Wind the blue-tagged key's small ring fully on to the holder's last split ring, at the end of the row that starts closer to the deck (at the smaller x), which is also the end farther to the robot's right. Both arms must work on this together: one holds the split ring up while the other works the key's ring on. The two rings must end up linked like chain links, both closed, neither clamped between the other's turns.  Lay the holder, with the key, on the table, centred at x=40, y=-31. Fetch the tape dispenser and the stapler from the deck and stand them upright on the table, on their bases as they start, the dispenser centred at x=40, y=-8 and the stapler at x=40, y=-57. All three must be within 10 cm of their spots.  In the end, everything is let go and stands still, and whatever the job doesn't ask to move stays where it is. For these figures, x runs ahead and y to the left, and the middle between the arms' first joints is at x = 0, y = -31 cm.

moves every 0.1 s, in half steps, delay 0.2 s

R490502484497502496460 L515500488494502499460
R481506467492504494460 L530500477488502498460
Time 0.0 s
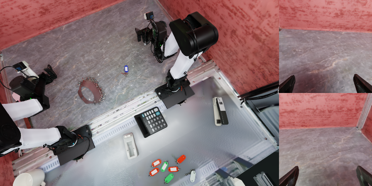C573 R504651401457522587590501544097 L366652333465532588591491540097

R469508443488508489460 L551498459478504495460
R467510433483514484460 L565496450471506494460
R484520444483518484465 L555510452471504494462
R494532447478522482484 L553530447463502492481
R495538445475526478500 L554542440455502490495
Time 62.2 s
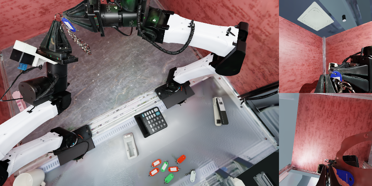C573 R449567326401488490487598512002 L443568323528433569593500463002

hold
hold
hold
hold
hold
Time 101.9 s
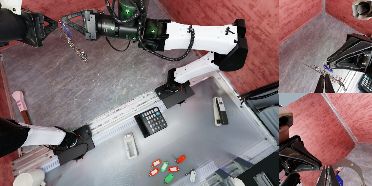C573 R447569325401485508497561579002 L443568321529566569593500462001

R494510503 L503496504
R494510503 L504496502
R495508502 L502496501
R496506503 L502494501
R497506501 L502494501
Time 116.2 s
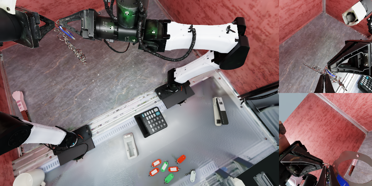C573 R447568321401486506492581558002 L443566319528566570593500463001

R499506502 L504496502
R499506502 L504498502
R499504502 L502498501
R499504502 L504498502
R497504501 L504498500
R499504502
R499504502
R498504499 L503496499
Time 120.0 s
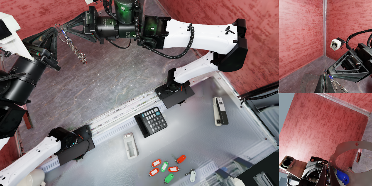C573 R446572323400494497494594533002 L442569318536487593593499464001

R506450497479486514500 L502460492565502475500
R505450494479486514500 L500460491565502475500
R506450492481486515500 L499464488565502475500
R506454489481486515500 L497468485564500477500
R505458487486486513500 L495472484550500483500
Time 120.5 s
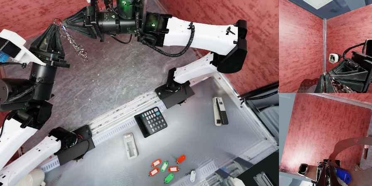C573 R447570324400492495491598520002 L443567320531453582593498464001

R504462484491486513500 L494476481534500491500
R503466481494488511500 L494480481520500497500
R504472484497490510500 L494486486513500500500
R504478488497492505500 L496492491509498500500
R503482490497494505500 L495494493509498500500
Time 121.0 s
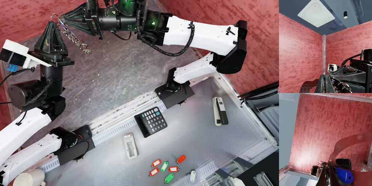C573 R448567324401488492487598514002 L443565319528437572593498462001

R501484494498496504500 L495496497506498501500
R501490498
R501496498
hold
L501504503
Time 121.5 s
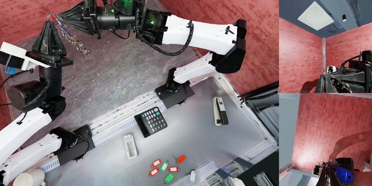C573 R447565323401487489485598513002 L443563318528434570593500463001

L501504503
R501498498 L501504503
R503496499 L501504503
R504494497 L501504503
R504492497 L501504503
R504490497 L500504504498500499514
R504492500 L498504504498500499513
R504490500 L500504504496500500509
R513462493504498514500 L500524525483496502500
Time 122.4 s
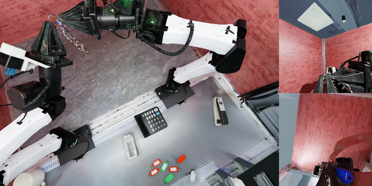C573 R446568323401490490489599511002 L443562316528431567592501462009

R520432488508496524500 L498536533464494508500
R523426487508496527500 L499542531449494516500
R522430489508496527500 L500544530440494520500
R522438493508496527500 L502550535434494522500
R516454499508498524500 L511574556425494526500
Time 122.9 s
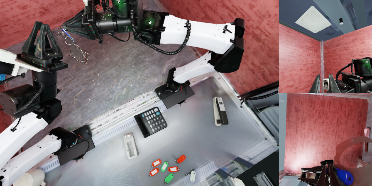C573 R446572324400497492496599510002 L441557310531433567592502461013

R512474504507498517500 L517594570419494530500
R508490506504498514500 L516598569416494530500
R507498508503498511500 L512596563419494530500
R507496508503498511500 L508592554422494529500
R508494506503496511500 L507592551423494530500
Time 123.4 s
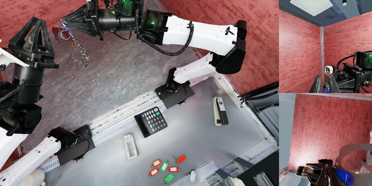C573 R447570325401492492491599511002 L442557314537460584592502460013

R509492505503496511500 L505592546423494530500
R510492503503496511500 L505598546422494532500
R509494505503496511500 L501600541423494530500
R509494505503496511500 L498594535425494531500
R507492504503496511500 L494586524426494529500
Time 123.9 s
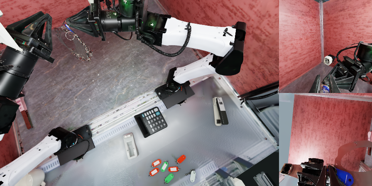C573 R448573327401492492491599511002 L445559320540493591592501460013

R507488499503496511500 L492580516428494530500
R506482497505496512500 L489570503429494528500
R506482497503498511500 L487568500431494529500
R506482497503498511500 L485572499428494530500
R506484497504498509500 L484580496427494532500
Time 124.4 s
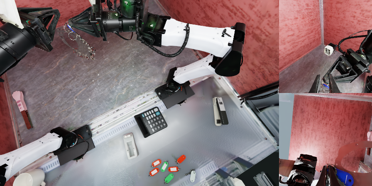C573 R448574328401491492491599511002 L446561325539523589592500460013

R505484498504498509500 L483580493424494532500
R504488497503498506500 L481580488424494532500
R503494499 L476580481439494526500
L473586470449494523500
L469584464458494519500
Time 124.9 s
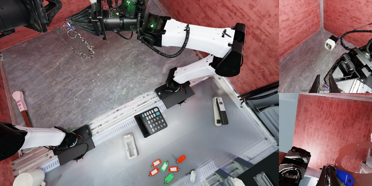C573 R449572328401487490486598513002 L449560330534552578592500460013

L475556475473494513500
R499504502 L480546487478494511500
L482540491482494509500
L485534494485496508500
L490526497489496508500
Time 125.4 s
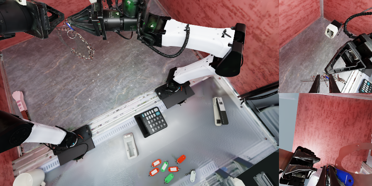C573 R449572327401487489485598513002 L446567325531564571592500460013

L494520499493498505500
L499512502
L499504502
R500496500
R500496500
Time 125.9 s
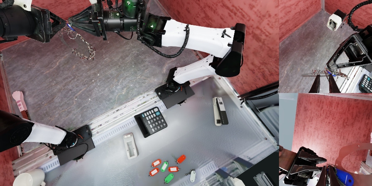C573 R449573328401488489486598512002 L445570325529568567592500461013

R500496500
R500496500
R500494500
R500496500
R500496500
R500496500
R500496500
R500496500
R500496500
R500496500
R500496500
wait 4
